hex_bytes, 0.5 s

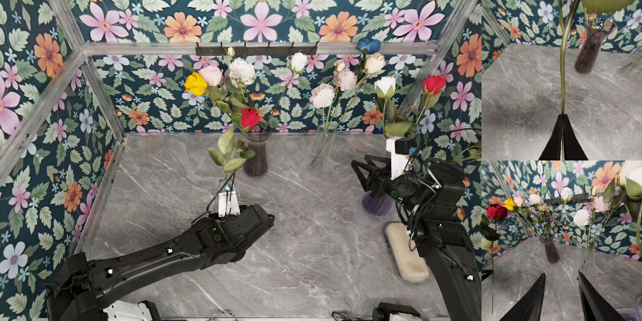R 306 558 450, -51 16 85, 86 16 49, 46. L -35 683 394, -8 53 85, 99 -2 11, 3. Camera 886, 0 77 63, 100 0 0

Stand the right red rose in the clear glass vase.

86B4E898FC8F81B71082F91B950794409A0D908FFF
